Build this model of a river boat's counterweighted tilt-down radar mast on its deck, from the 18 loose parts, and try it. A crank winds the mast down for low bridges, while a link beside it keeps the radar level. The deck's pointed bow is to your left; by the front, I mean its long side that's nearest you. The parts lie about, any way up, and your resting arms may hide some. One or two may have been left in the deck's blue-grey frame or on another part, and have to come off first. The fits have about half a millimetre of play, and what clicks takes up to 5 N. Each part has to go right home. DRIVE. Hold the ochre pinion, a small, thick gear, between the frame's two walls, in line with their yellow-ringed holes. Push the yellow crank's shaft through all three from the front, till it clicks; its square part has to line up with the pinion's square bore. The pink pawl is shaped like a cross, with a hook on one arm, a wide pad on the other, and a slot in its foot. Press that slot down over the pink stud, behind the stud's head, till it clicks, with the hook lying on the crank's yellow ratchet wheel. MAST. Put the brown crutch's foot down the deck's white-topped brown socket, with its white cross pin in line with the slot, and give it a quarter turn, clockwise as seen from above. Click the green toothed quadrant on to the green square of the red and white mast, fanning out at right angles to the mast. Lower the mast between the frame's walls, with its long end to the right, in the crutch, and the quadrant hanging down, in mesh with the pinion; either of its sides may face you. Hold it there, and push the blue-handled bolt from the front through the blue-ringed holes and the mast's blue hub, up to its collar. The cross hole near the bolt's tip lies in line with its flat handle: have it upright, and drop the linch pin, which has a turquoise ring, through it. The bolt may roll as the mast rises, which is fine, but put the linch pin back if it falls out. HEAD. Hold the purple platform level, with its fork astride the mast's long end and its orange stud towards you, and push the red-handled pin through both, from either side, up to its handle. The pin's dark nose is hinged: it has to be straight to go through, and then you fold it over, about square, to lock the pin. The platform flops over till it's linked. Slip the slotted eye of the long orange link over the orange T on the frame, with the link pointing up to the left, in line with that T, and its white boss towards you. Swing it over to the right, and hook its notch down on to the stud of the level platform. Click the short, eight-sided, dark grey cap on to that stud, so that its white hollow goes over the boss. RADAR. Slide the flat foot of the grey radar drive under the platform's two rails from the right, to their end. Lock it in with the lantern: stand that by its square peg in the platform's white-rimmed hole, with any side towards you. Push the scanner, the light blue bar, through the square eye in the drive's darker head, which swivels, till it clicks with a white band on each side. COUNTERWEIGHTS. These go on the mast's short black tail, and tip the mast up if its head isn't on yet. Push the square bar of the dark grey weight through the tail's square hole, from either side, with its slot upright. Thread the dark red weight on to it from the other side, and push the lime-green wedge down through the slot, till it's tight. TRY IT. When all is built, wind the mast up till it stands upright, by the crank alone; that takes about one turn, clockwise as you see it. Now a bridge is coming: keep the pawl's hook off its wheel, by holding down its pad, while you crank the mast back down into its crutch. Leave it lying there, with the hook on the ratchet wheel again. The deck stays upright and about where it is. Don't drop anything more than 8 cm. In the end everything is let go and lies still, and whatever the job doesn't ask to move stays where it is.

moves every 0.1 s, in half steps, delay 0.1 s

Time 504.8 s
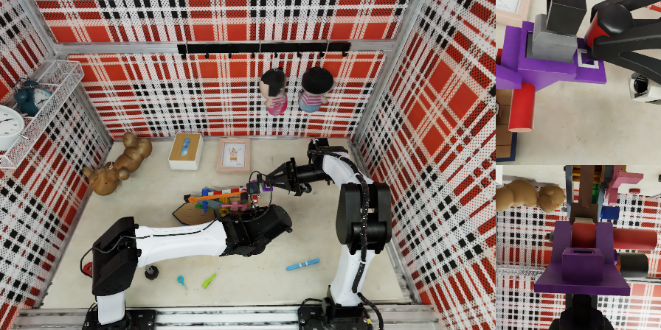C550 R515672374404529499503509400021 L516678354521554582595469496043

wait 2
R501500502498502501490
R505500503497502505490
R504502502495502507490
R504500502494502508490
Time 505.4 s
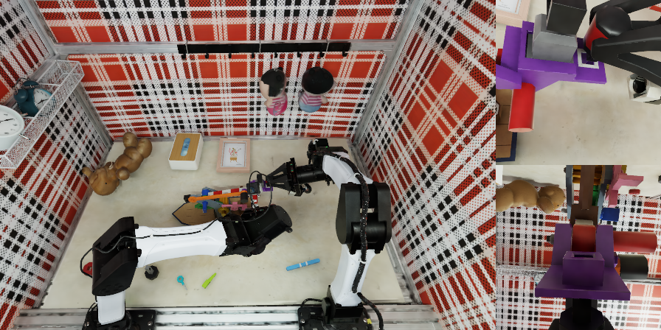C550 R515672374404529499503508400021 L516678354521554582595469496043

R501498502496500508490
R501498502496500508490
R503498503498500507490
R501498502
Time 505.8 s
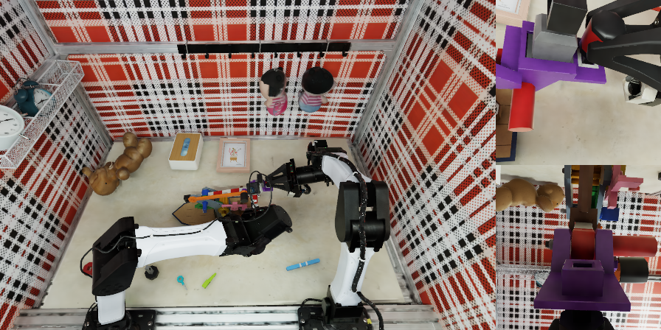C550 R514673374404527498504507400021 L516678354521554582595469496043

R503496500
R503496500
R503496500
R503498500
R504500502
R504502502
R504502502
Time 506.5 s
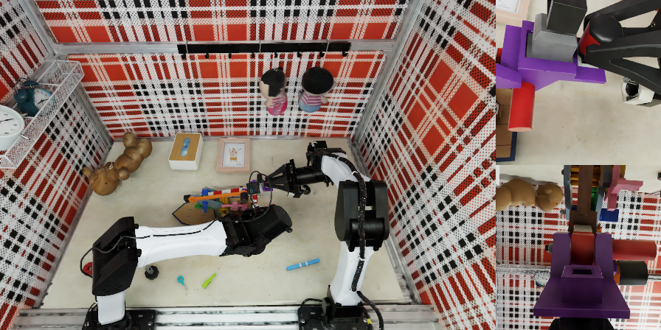C550 R514674374404527498504507400021 L516678354521554582595469496043

R504502502
R504502502
hold
hold
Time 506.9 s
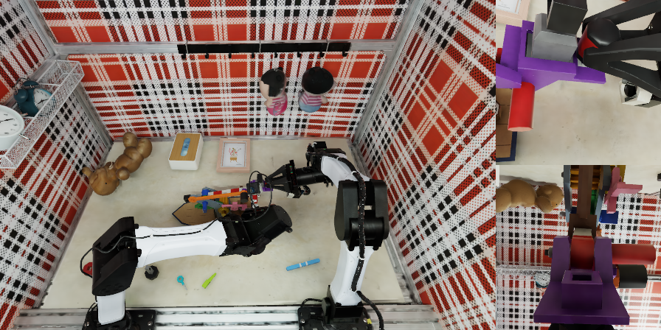C550 R514675374404527498504507400021 L516678354521554582595469496043

hold
hold
hold
hold
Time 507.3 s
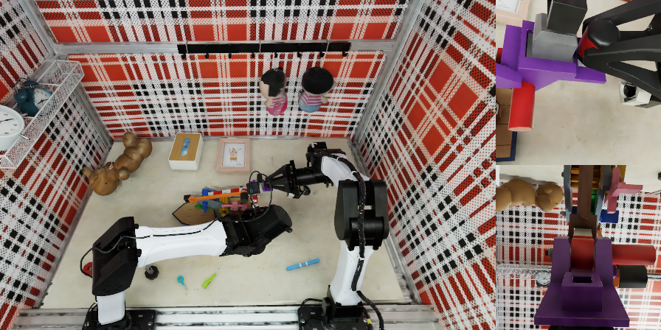C550 R514675374403525498504507400021 L516678354521554582595469496043

hold
hold
hold
hold
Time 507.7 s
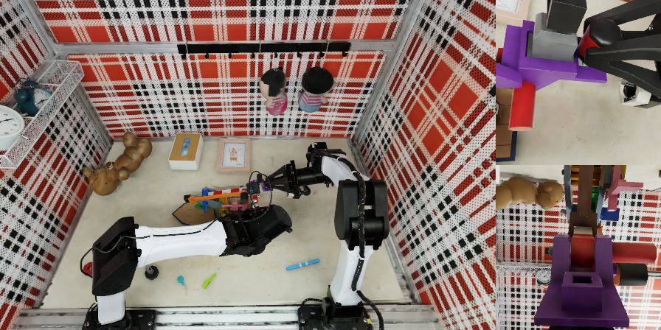C550 R515675374403525498503507400021 L516678354521554582595469496043

hold
R500502500
R500504500
R500506500
R498506501
R498508501
R500510500
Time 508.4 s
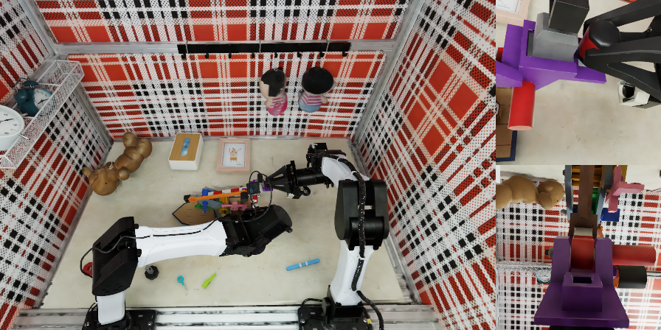C550 R515675374403524499503507400021 L516678354521554582595469496043

R500510500
R500512500
R500510500
R500510500
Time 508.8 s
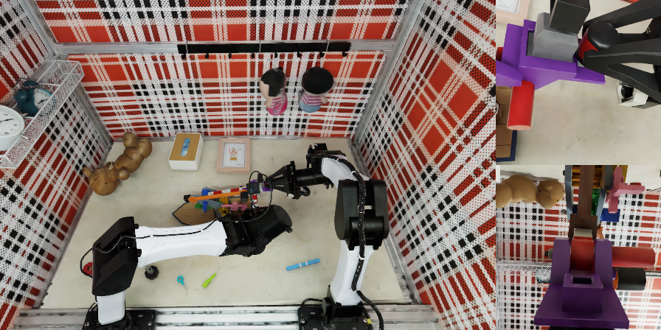C550 R515675374403524499503508400021 L516678354521554582595469496043

R500508500
R500508500
R500508500
R500508500
R500506500
R500500500500500500490
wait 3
R500500500500500500520
R500500500500500500520
R500500500500500500518
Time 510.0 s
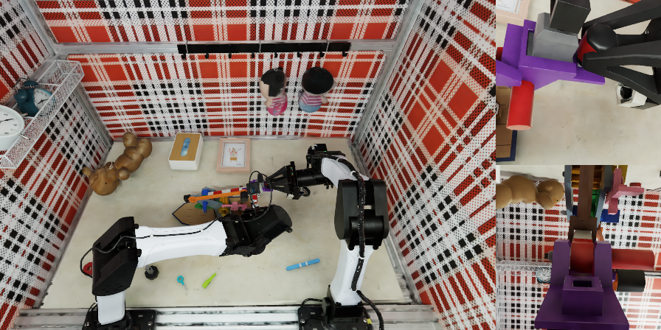C550 R515676374403523499503508400039 L516678354521554582595469496043

hold
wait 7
R504496499
R507496499
R513494500
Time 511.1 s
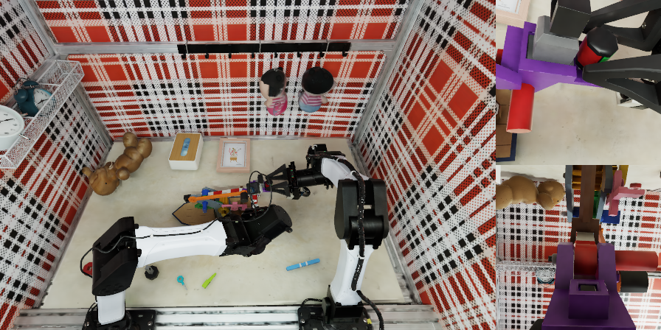C550 R515676374403523499503507400040 L516678354521554582595469496043

R517492502
R518490503
R518492503
R516492500
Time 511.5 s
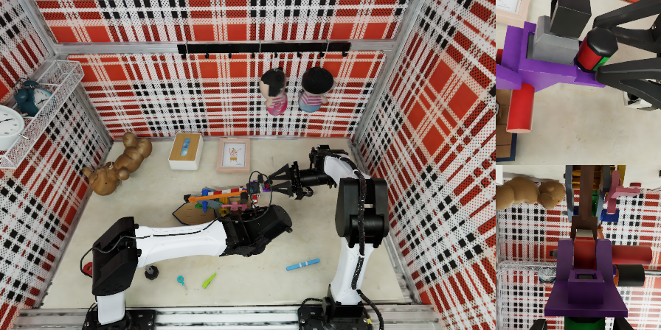C550 R517676374403524499502506400040 L516678354521554582595469496043

R513492500
R509494498
R504494499
R503496500
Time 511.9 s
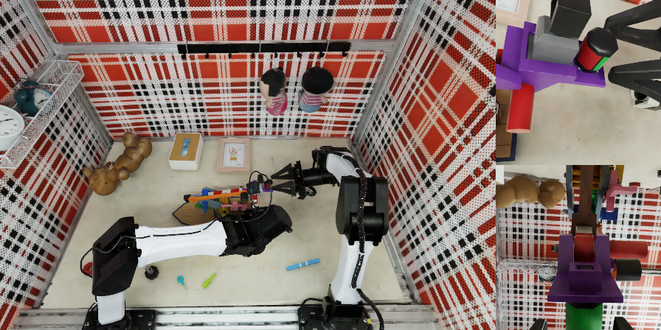C550 R519675374403523499503507400040 L516678354521554582595469496043

R501496502
R501496504
R501496504
R501498504
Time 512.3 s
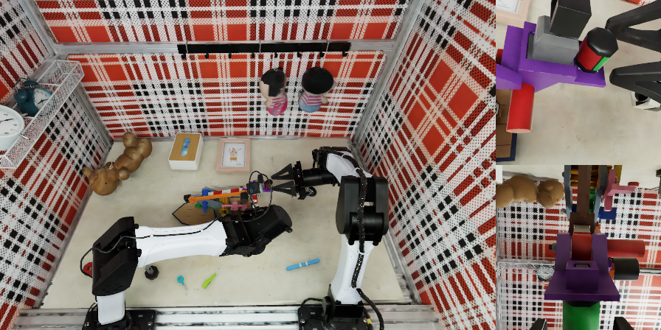C550 R519675374403523499503507400040 L516678354521554582595469496043

hold
hold
hold
hold
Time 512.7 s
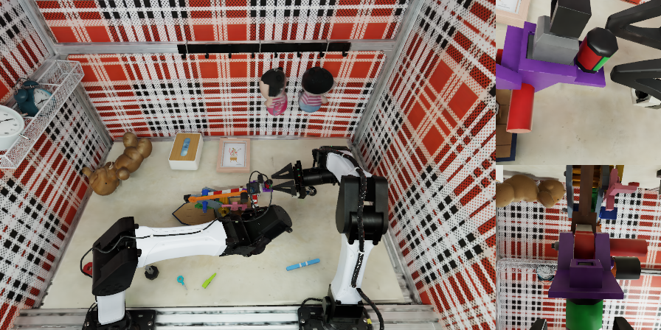C550 R519675374403523499503508400040 L516678354521554582595469496043

hold
R507498499 L503504497500504503487
R516496500 L506508495498508504487
R523494499 L508514491498514507492
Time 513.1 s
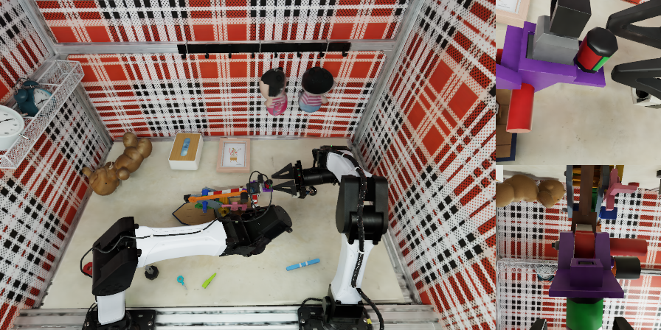C550 R520674375403523499503508400040 L516679354521554581595469496031

R526494497 L511520488496518511500
R524494491 L515520487496520511500
R521492488 L518514487498522510500
R516490482503498500500 L518518485498524510500
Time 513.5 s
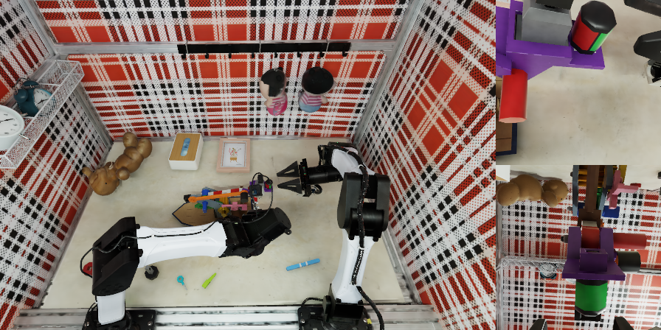C550 R524674376403523500502509400040 L517682352524557579596472491030

R512488477506496501500 L517520483499524511500
R508486472510496500500 L519518482498524510500
R506482469513496500500 L522514482499526508500
R504480468517496499500 L523514481499526508500
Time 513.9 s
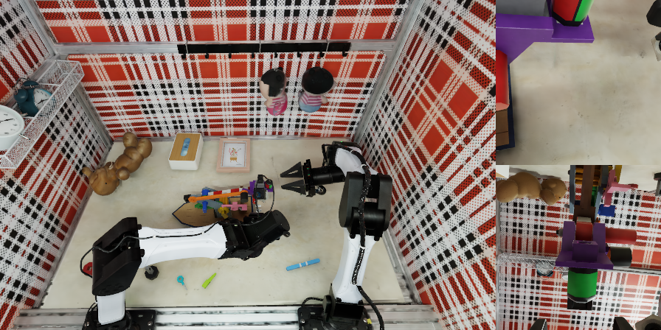C550 R527673374403523500504513401040 L518686350529560574596478481030

R505476462520494499500 L522516479499526508500
R505470462527494498500 L522512479499526508500
R505468462530494499500 L522514479499528508500
R505472459533494499500 L521514478499528508500
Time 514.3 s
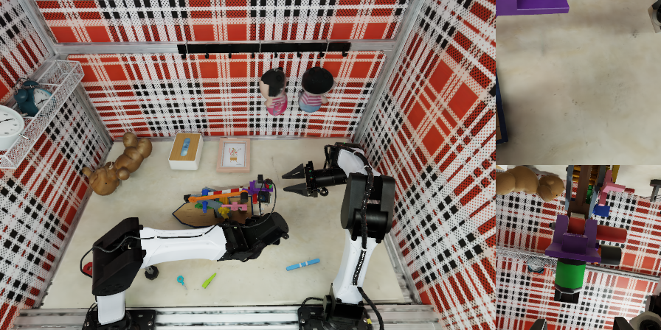C550 R528672371403524500506522403040 L520689348533563570594481472030

R504472461536492499500 L522514476499528508500
R502476459537492498500 L522512476501528507500
R502476459537492498500 L522512476501528507500
R501476457537492498500 L522514476501528507500
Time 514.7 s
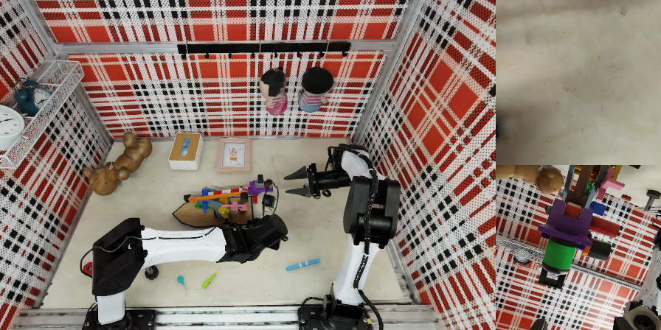C550 R529670367403524501509539408040 L522692345538566565591485461030

R501476460540492498500 L522512476502528506500
R500478459541490497500 L522512476502528506500
R498480457541490497500 L521514475502530506500
R498482460541490497500 L522514474502530506500
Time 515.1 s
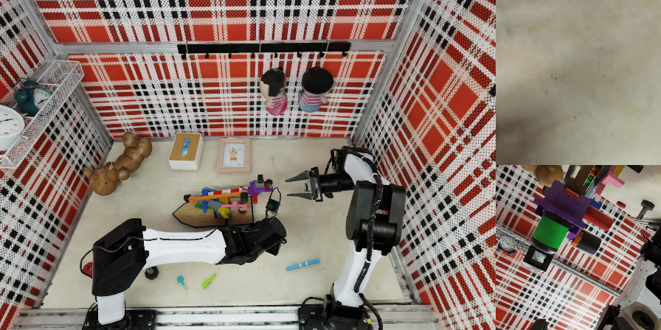C550 R530668363403525502513556418040 L523695342543568560586489451030

R496484461543490498500 L522512474501530504500
R495488465543490498500 L523512471503532503500
R493492470543488498500 L523512471503532503500
R492494475544490497500 L521514469504534505500
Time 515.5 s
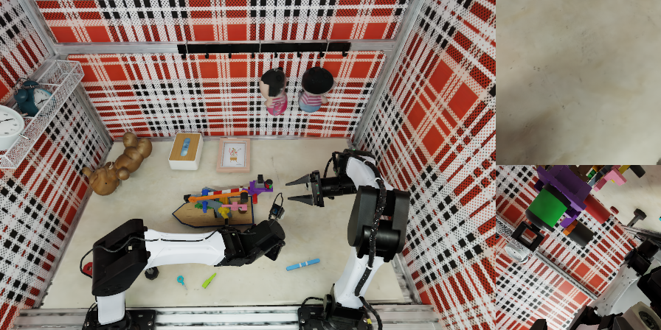C550 R529667359403526502517570430040 L524699338547570553580492440030

R492494481546490496500 L524510470503534503500
R492496484546490496500 L524508470504534502500
R491496489549490496500 L523510468504536502500
R491502492547490494500 L520512465504536502500
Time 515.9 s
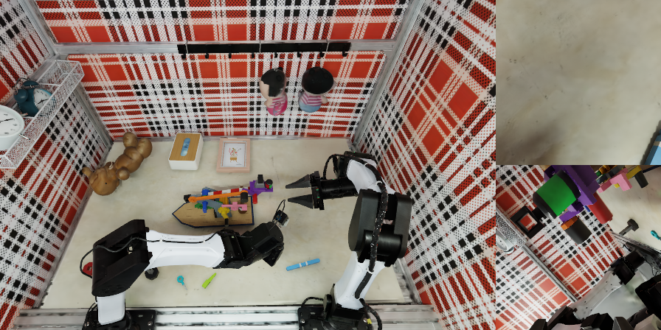C550 R529667359404526503520580443040 L525701335552571547572493431030

R489502493547490494500 L522512464504538502500
R486502496549490496500 L522510464506538501500
R485502497549488496500 L522508464507538499500
R483502501549488496500 L522508464507538499500
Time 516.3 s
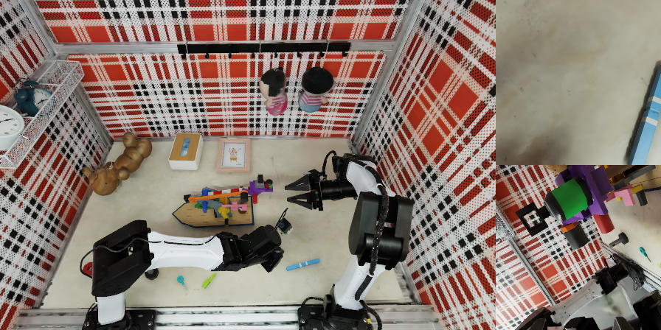C550 R529669359404528505524589460040 L526704331556573539561496421030

R483502504551488496500 L522506464506538498500
R481502508551490496500 L522502464506536498500
R481500511550490498500 L520504465506536498500
R480498514550490498500 L517504465506534495500
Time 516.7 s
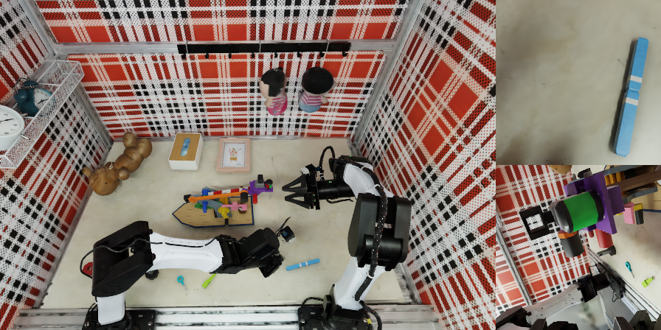C550 R527670361404529506527594479040 L527706326560573532549498413030

R480496517550490498500 L517504465506534495500
R478496518547490500500 L516504466506534495500
R478494518544490500500 L519498466506532495500
R478490518540490501500 L518496472505528493500
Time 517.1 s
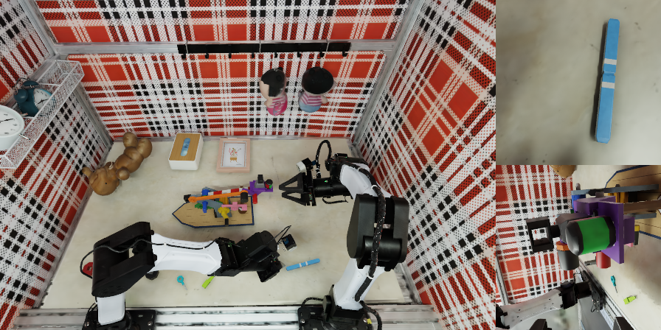C550 R525672365405530507529596498040 L527709322563574524536500407030

R478490518537492501500 L515496474505524493500
R482490515531494503500 L513496481503518495500
R483490514527494504500 L513494487503514495500
R488492507518496503500 L515490490503510495500
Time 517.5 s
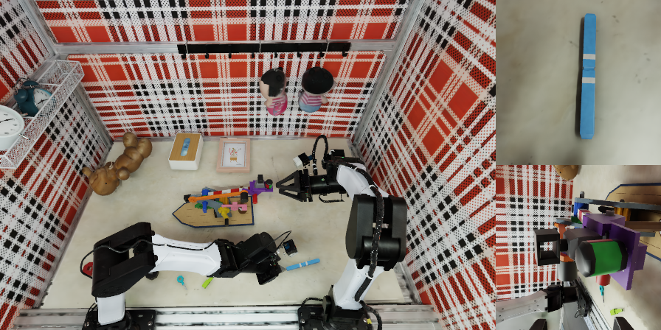C550 R523672367405530508530595512040 L527710320565573520529500404030

R488492502511496504500 L514492491502508493500
R490492498508498504500 L512492493502508493500
R490492498508498504500 L512492493502506493500
R489492496507498505500 L511494494502506496500
